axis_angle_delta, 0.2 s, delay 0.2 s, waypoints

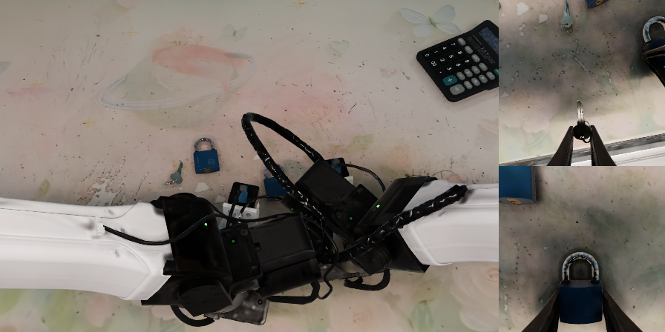R 207 -121 16, 36 4 -93, 18 -98 3, 46. L 136 20 65, 33 -7 -94, -21 -98 0, 19. Camera -117 -12 716, 56 2 -83, 2 -100 -1

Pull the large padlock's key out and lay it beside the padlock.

right position: 0.0 0.0 0.3; rotation: -0.60 0.55 -0.58 0.6; gripper: 6.8
left position: 0.0 0.0 0.0; rotation: -0.95 -0.31 0.02 0.3; gripper: 1.3
